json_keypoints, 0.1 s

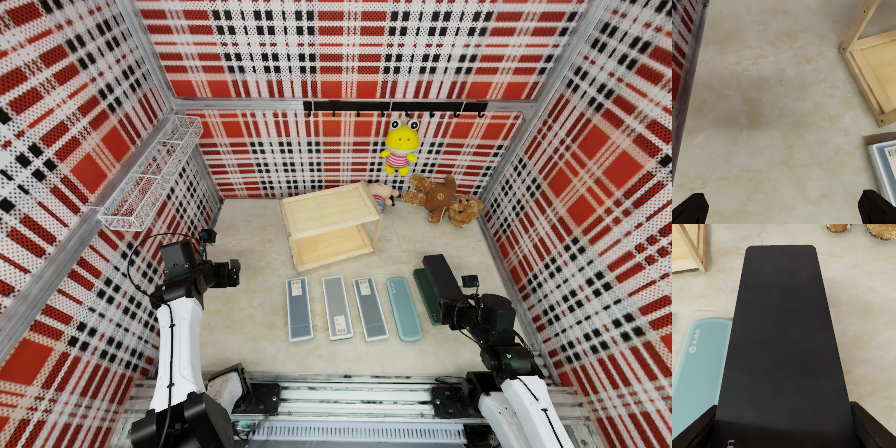R 235 -282 131, 80 10 -59, 12 -99 -1, 69. L 288 379 210, 69 0 -72, 1 -100 1, 86. Camera -106 52 882, 64 1 -77, 2 -100 0
{"right": {"points": [139.0, -294.4, 202.1, 229.9, -238.5, 131.7, 240.4, -326.5, 131.1]}, "left": {"points": [205.5, 379.2, 296.4, 288.9, 326.4, 209.9, 288.0, 432.4, 209.4]}}

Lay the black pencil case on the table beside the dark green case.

{"right": {"points": [142.8, -320.4, 192.3, 240.4, -278.8, 131.5, 249.0, -325.5, 131.8]}, "left": {"points": [205.6, 379.2, 296.3, 289.1, 326.6, 209.9, 288.2, 432.4, 209.4]}}
